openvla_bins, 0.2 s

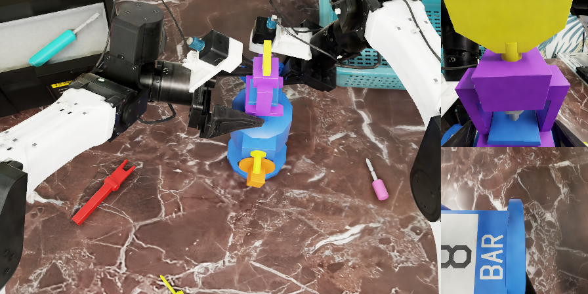R 104 -114 881, -54 31 78, 10 -90 43, 9. L 49 -72 757, 98 14 13, -7 91 -41, 79. Camera 857, -1 -41 -91

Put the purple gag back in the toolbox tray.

128 128 128 128 128 128 0 128 128 128 128 128 128 219
